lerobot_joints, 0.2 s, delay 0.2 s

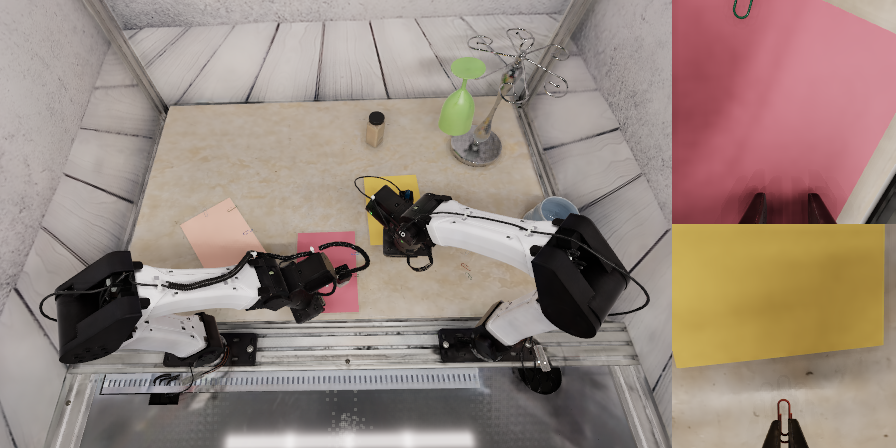R joints 45 87 51 -47 12 47, 221 -139 52, 25 -6 -97, -6 -100 5, 7. L joints -67 77 33 -28 -2 -1, 107 74 15, 16 -25 -96, -91 -42 -4, 22. Camera -122 9 825, 47 1 -88, -1 -100 -2
{"right_j1.pos": 44.7, "right_j2.pos": 86.8, "right_j3.pos": 51.0, "right_j4.pos": -47.0, "right_j5.pos": 11.8, "right_j6.pos": 46.8, "right_grip.pos": 7, "left_j1.pos": -67.0, "left_j2.pos": 77.4, "left_j3.pos": 33.2, "left_j4.pos": -28.4, "left_j5.pos": -1.9, "left_j6.pos": -1.1, "left_grip.pos": 23}

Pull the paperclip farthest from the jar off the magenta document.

{"right_j1.pos": 39.2, "right_j2.pos": 73.0, "right_j3.pos": 41.2, "right_j4.pos": -48.2, "right_j5.pos": 9.3, "right_j6.pos": 40.9, "right_grip.pos": 2, "left_j1.pos": -66.9, "left_j2.pos": 79.7, "left_j3.pos": 31.7, "left_j4.pos": -27.0, "left_j5.pos": -0.2, "left_j6.pos": -0.5, "left_grip.pos": 23}
